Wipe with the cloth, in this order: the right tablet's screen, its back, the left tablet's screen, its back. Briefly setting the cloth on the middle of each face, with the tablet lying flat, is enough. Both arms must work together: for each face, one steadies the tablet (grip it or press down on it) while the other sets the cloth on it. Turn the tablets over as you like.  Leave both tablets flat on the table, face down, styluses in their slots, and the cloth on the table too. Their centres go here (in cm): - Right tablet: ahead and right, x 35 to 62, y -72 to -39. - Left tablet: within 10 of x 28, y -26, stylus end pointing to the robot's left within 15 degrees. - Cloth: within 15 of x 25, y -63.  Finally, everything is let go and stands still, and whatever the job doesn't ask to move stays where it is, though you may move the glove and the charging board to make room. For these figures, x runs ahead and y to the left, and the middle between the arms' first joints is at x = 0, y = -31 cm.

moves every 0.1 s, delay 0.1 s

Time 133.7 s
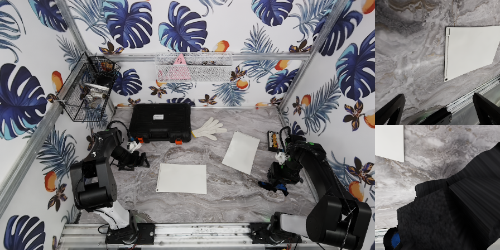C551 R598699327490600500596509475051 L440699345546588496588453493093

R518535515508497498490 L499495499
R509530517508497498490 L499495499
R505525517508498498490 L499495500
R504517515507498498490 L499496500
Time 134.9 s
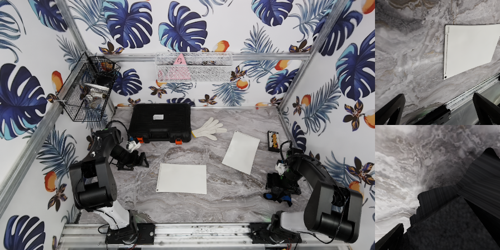C551 R603717323492600497597508476092 L439698345547588495588453494093

R500498511505499501500
R500498507503499501500
R500498504
R499491497498499501500
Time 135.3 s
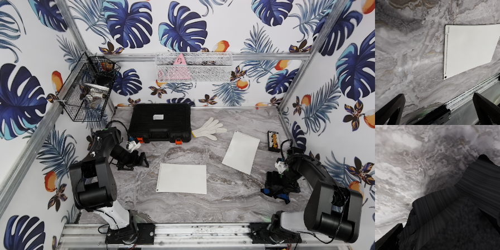C551 R603717326491600502597509477093 L439698345547588495588453494093

R498485492496500501500
R497473491495500501500
R496465487494500501500
R496452486495500501500
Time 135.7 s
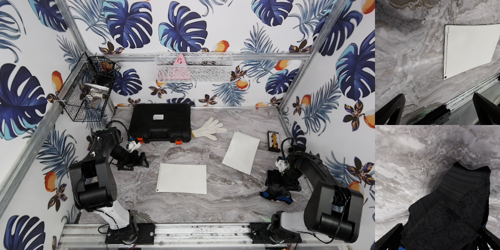C551 R603713327490600501597510477093 L439698345547588495588453494093

R496443485495500501500
R497442487496500501500
R497446488496501500500
R498458490497501500500
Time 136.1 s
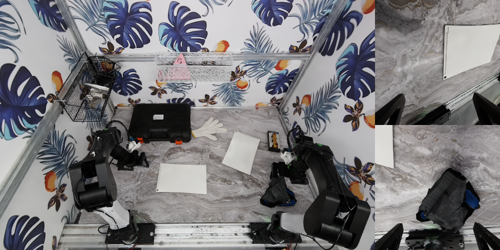C551 R603699329491600503597510478093 L439698345547588495588453494093

R499467493499501499500
R499480492
R498489491
R498494490497501500500
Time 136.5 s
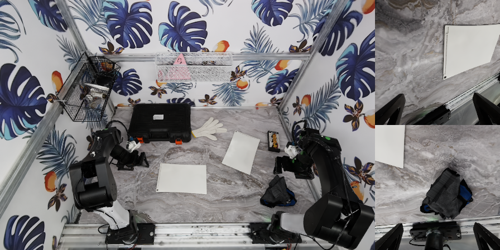C551 R604688330491599505597510478093 L439698345547588495588453494093

R498494491
R499494492
R499494493
R500495494
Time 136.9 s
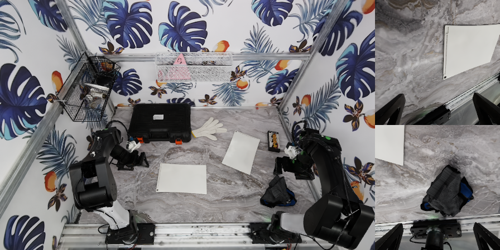C551 R603688329491600503597510478093 L439698345547588495588453494093

R500496496
R501498497
R501499499
hold
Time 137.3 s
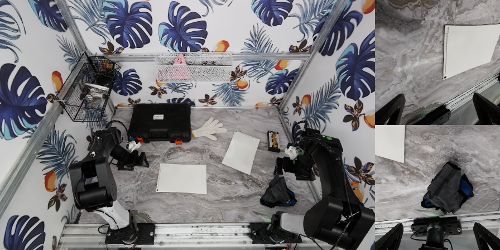C551 R603686328490600503597510478093 L439698345547588495588453494093

hold
hold
hold
hold
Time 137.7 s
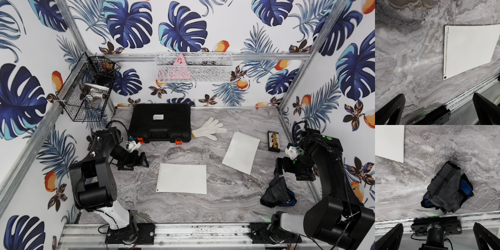C551 R603686328491600502597510477093 L439698345547588495588453493093

hold
hold
hold
hold
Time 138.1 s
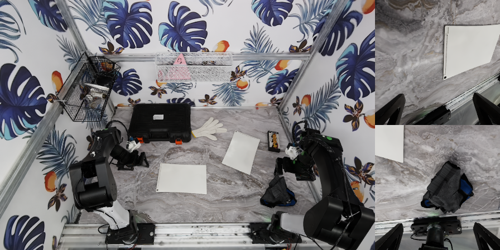C551 R603686328491600502597509477093 L439698345547588495588453493093

hold
hold
hold
hold
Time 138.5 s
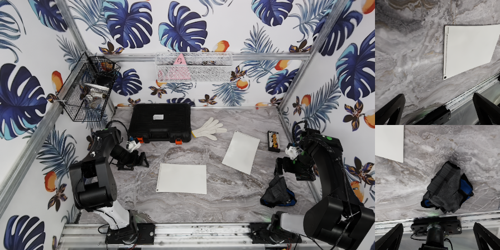C551 R603686328491600502597509477093 L439698345547588495588453493093

done
